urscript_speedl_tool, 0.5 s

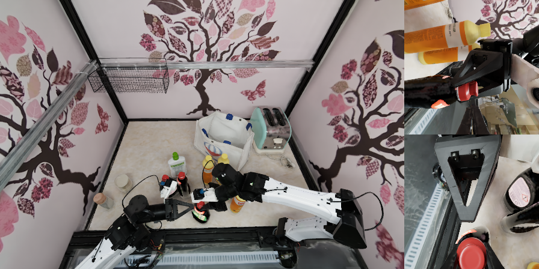R 0 673 203, -72 67 -17, -23 0 97, 28. L -45 653 187, 98 10 18, 13 -98 -14, 0. Camera 856, 0 76 64, 100 0 0

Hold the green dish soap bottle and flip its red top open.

speedl(in_tool([0.001, 0.000, 0.001, 0.00, 0.00, 0.00]), a=5) # right
rq_move(255) # right
speedl(in_tool([0.005, 0.000, 0.025, 0.00, -0.01, -0.01]), a=5) # left
rq_move(255) # left
